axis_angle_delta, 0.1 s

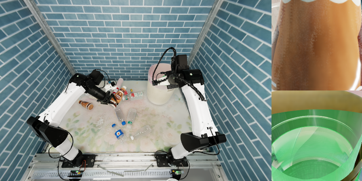R 395 -277 359, 68 -6 -73, 72 20 66, 59. L 276 70 269, -12 -67 -74, -37 -66 66, 56. Camera -55 -60 797, 64 -1 -77, -1 -100 1

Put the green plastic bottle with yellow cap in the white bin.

right position: 4.4 -0.5 2.3; rotation: 0.32 -0.92 -0.22 8.6; gripper: 4.0
left position: 0.2 -2.3 3.6; rotation: -0.76 0.39 0.51 7.5; gripper: 3.6
